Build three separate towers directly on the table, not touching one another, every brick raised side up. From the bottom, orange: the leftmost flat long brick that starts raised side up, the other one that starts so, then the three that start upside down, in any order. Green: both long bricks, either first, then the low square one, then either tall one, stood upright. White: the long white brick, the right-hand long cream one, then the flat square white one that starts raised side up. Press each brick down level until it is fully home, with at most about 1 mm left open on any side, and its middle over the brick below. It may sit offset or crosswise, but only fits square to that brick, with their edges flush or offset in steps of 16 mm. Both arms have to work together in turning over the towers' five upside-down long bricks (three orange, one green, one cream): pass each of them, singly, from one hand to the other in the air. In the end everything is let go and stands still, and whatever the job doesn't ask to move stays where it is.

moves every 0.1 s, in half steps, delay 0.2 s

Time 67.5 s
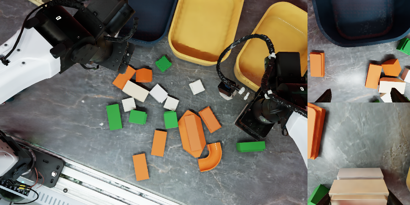C582 R562676267500600498556502583063 L475659302516596524592494462078

R497468503
R496476500
R492478501
R486480503
R481480505
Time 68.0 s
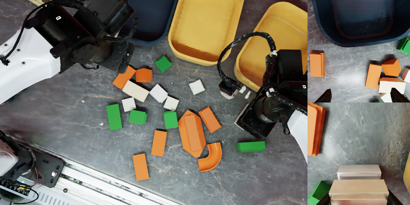C582 R563675267501600497556502583063 L475659302516596524592494462078

R483482506
R489484506
R498486505
R500488504
R500486504
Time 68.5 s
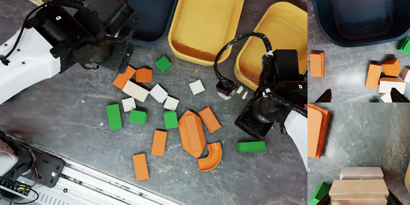C582 R561675267502600497555502583063 L475659302516596524592494462078

R498486505
R496486506
R496486506
R498486505
R498486505
R498488505
R497490503
R497492499
R499496496
R499496498
hold
